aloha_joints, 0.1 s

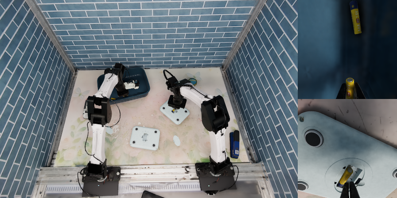R joints 25 123 96 -63 0 46, 372 -138 40, -1 0 -100, -38 -92 1, 0. L joints -10 142 129 -72 10 64, 487 187 50, 5 -18 -98, -97 -25 -1, 9. Camera -112 43 980, 51 -1 -86, -4 -100 -1
[-0.179, 2.476, 2.243, -1.249, 0.171, 1.121, 0.10, 0.432, 2.155, 1.678, -1.104, 0.002, 0.811, 0.00]

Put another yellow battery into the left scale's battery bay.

[-0.178, 2.348, 2.263, -1.304, 0.188, 1.104, 0.02, 0.427, 2.142, 1.712, -1.136, 0.005, 0.814, 0.00]
